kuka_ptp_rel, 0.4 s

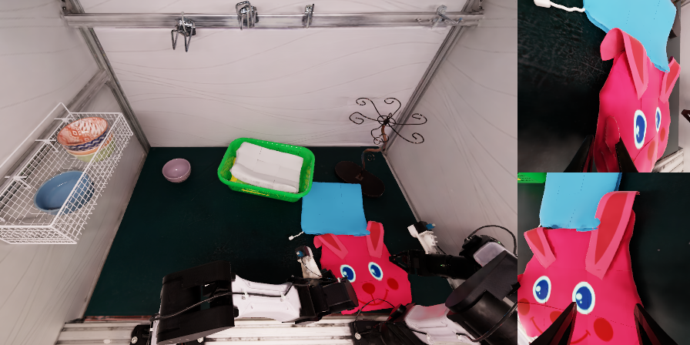R joints -53 83 42 -59 -38 -58, 189 -385 72, 41 46 -78, 13 -88 -45, 64. L joints -82 113 67 -8 -30 -92, 148 -142 58, 57 -43 -70, 14 -79 60, 19. Camera -58 60 793, 64 -1 -77, -1 -100 0

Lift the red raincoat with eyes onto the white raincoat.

R: PTP_REL {A1 2.12, A2 3.17, A3 1.34, A4 1.39, A5 0.00, A6 -0.80}
R: GRIP(63.6)
L: PTP_REL {A1 -0.11, A2 -0.08, A3 0.09, A4 -0.22, A5 -0.07, A6 -0.11}
L: GRIP(0.0)
